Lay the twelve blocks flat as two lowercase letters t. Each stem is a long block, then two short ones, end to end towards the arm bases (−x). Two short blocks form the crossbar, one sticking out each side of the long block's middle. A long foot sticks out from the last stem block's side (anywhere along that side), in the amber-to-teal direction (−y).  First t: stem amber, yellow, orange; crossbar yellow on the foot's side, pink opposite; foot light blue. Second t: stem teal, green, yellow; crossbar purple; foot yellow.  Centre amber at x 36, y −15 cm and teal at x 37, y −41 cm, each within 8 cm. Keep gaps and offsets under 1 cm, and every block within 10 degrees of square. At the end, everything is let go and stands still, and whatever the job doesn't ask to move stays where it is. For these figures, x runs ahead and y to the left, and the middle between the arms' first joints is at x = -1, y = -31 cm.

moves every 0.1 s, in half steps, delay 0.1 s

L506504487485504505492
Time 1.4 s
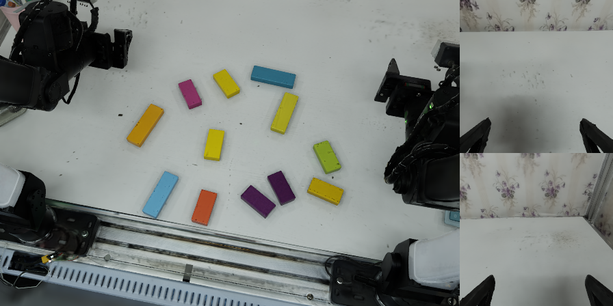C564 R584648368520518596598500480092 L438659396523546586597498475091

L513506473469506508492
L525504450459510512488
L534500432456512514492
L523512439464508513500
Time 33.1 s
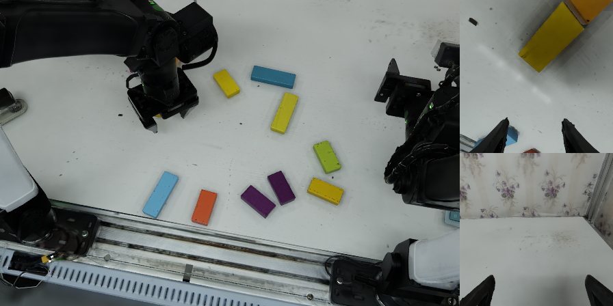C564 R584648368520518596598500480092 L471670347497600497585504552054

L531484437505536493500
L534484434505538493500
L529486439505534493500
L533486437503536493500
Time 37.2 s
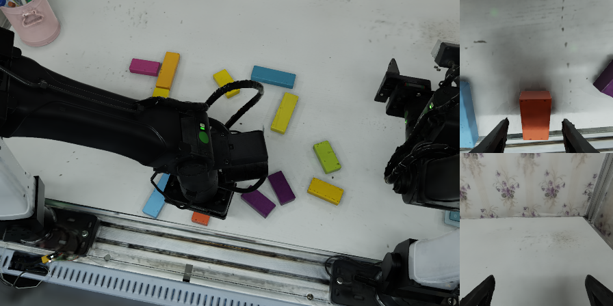C564 R584648368520518596598500480092 L487678311501600501596499472054

L500516500
L500512500
L498512500
L496512501
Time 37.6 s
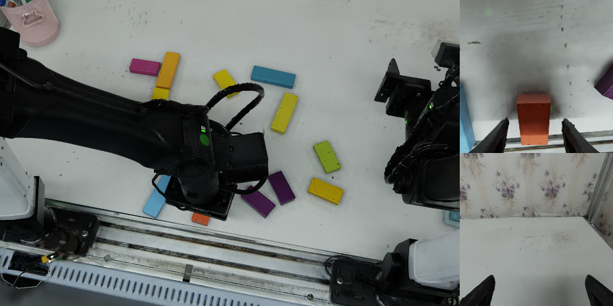C564 R584648368520518596598500480092 L488679311502600501596499472054

L496512501
L496510501
L498506500
hold
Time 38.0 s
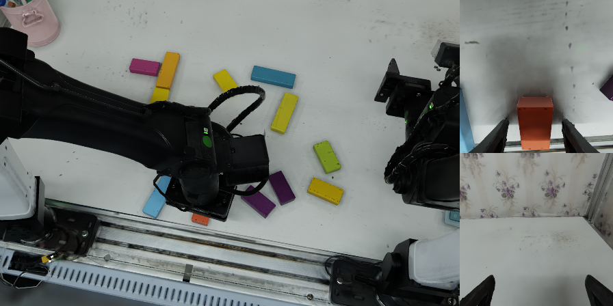C564 R584648368520518596598500480092 L487680311500600501596500472054

hold
hold
L500500500498500500464
L500502500498500500464
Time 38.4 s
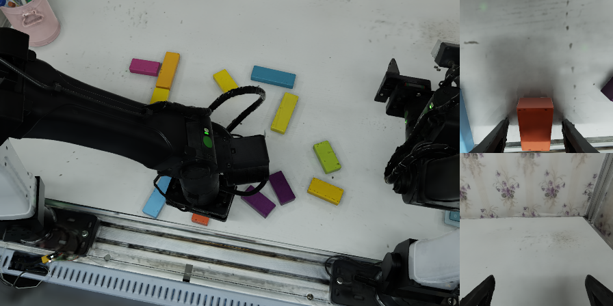C564 R584648368520518596598500480092 L487680311500600501596500472046

L500500500498500500481
L500500498498500500491
L500490498498500500491
L500480498498500500491
L500458498
L500434498500496498490
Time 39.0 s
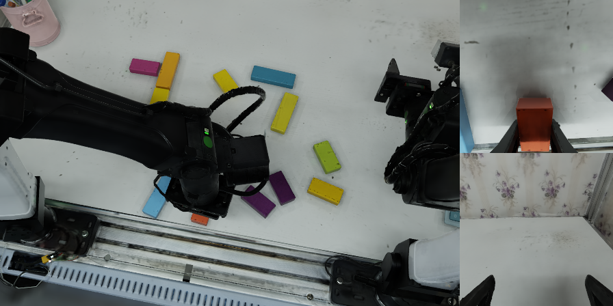C564 R584648368520518596598500480092 L487680311498600500596502472029

L493428516499496496490
L482430532499494494490
L459448555499494496490
L450462567
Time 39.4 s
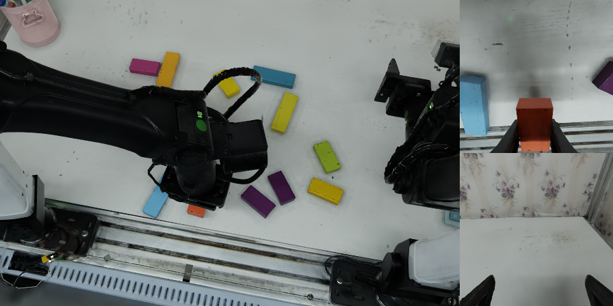C564 R584648368520518596598500480092 L485672315499600501597501476029

L442472568500498498490
L457480541
L457486541
L456486549
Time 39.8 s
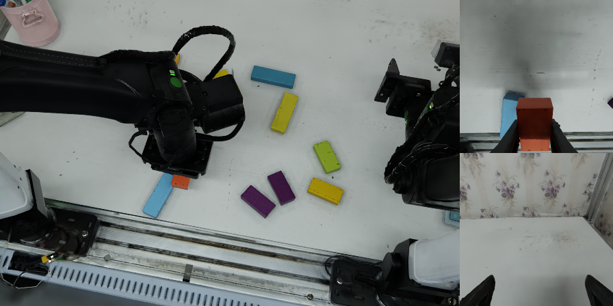C564 R584648368520518596598500480092 L478670324499600500598501479029

L443486566500502498490
L456486549
L460488546
L457492551501506496490
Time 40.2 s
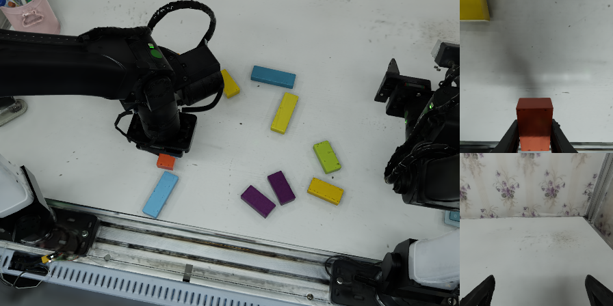C564 R584648368520518596598500480092 L471670334499600500598501480029

L445494565
L459494551501502496490
L470500544503504495490
L477506541503506495490
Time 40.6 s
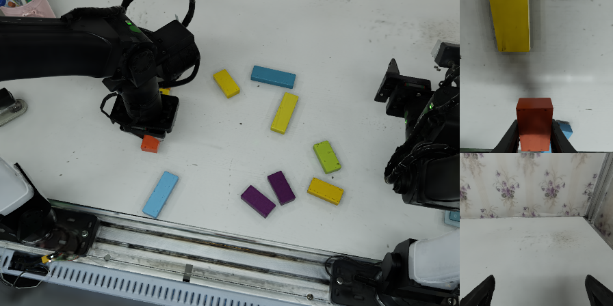C564 R584648368520518596598500480092 L463671342498600499598502482029

L475510541503502495490
L486522531
L497528519
L505528513501502496490
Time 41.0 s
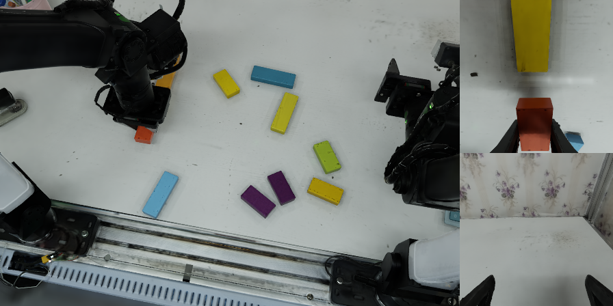C564 R584648368520518596598500480092 L459673347499600499598501482029

L507520513
L505514513503498495490
L503512514503498495490
L501514514
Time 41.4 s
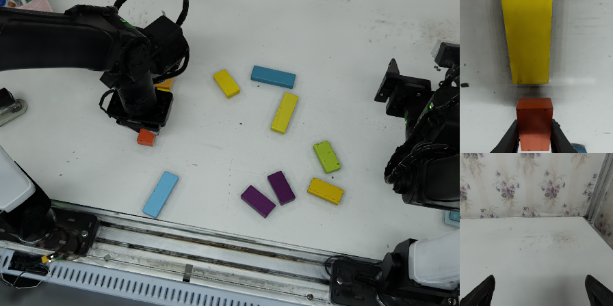C564 R584648368520518596598500480092 L460677348499600499598501481029

L500512512
L500510512
L498508513
L498506511
